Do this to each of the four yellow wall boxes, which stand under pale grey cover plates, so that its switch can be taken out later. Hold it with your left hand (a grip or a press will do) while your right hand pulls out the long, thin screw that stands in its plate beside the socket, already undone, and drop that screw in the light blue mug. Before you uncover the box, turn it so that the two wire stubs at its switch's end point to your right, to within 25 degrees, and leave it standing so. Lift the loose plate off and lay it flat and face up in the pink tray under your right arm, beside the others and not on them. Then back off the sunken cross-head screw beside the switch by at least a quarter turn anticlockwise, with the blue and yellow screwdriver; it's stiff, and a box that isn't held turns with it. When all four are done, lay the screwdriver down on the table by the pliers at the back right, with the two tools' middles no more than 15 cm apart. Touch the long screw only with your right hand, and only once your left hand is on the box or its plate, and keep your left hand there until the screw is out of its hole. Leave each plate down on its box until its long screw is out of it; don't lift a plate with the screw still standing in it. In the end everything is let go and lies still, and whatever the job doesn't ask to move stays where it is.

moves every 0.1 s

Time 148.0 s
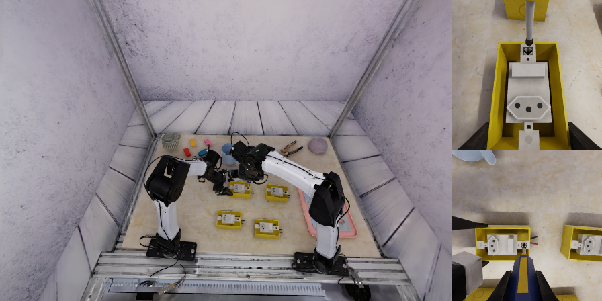C549 R529688367505595531600497492022 L509716368569571490490496401067

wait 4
R500502501501500501490
R499504501
R499508501
R500511500
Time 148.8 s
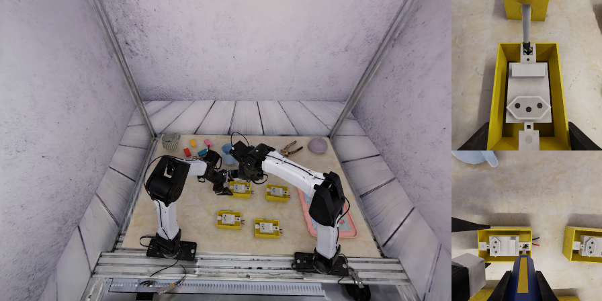C549 R528688367504595532600498491022 L509716368569571490490496401067

R501513499
R501512500
R501512499
R501512499
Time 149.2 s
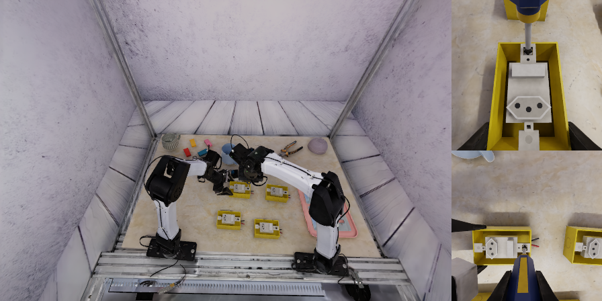C549 R528691367505595532600497491022 L509716368569571490490496401067

R500509499
R500505499
R500505499
R500505500
R500505500
R500505500
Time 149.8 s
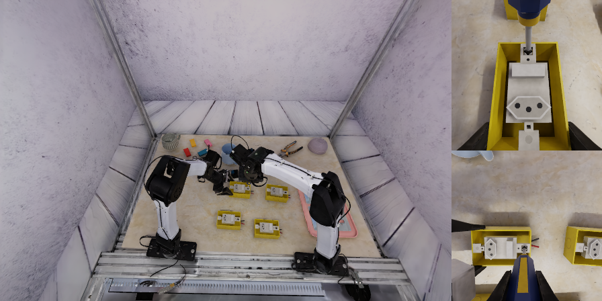C549 R529692367505595532600498491023 L509716368569571490490496401067

R500505500
R500505500
R500505500
R496504500500487500490
R492502500500474500490
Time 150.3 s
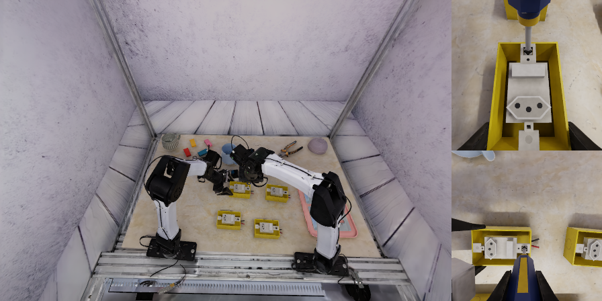C549 R528692367504594533600497496022 L509716368569571490490496401067

R490502499500460501490
R490501498500452502490
R491501497499448503490
R492501495499445502490
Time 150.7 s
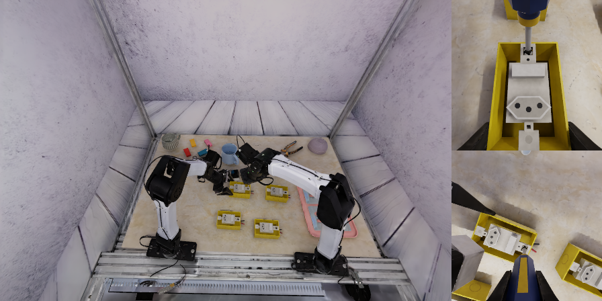C549 R529692367491595531594497534022 L509716368569571490490496401067

R493502493499444502490
R494502491499443502490
R495502490499443502490
R497503489498443501490
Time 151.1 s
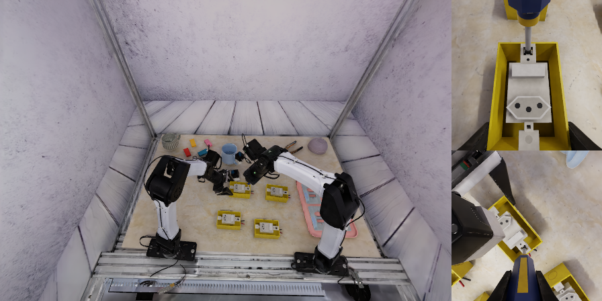C549 R529692367477595522566499575022 L509716368569571490490496401067

R499503488498443501490
R500503487497443501490
R501503487497443500490
R502502487497444500490
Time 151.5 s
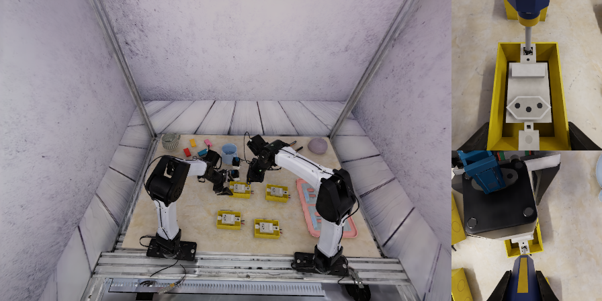C549 R529692368470595508522499598022 L509716368569571490490496401067

R503502488497444500490
R505502488497445501490
R505502489497448501490
R506502490497452501490
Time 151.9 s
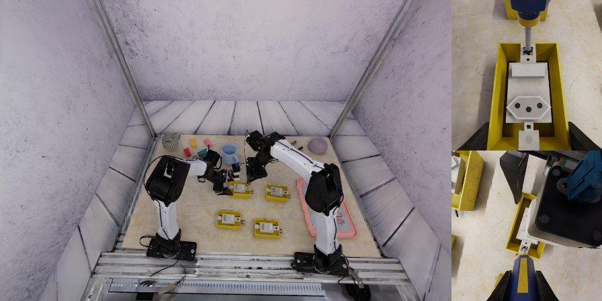C549 R528692368470595492473500596022 L509716369569571491490496401067

R503502495498465501490
R501502499498477501490
R501502499498487502490
R501501499498492502490
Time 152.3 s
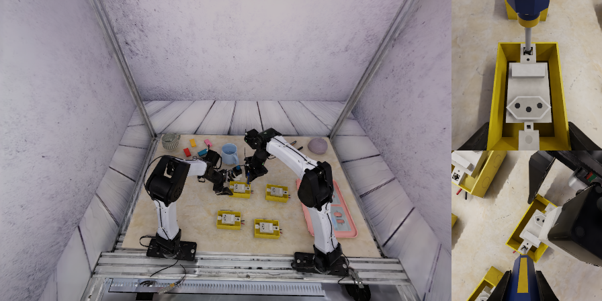C549 R528692369473595485453501588023 L509716369569572491490496401067

R500500501499501502490
R499499503499508502490
R500499502499509502490
R501499499499508502490
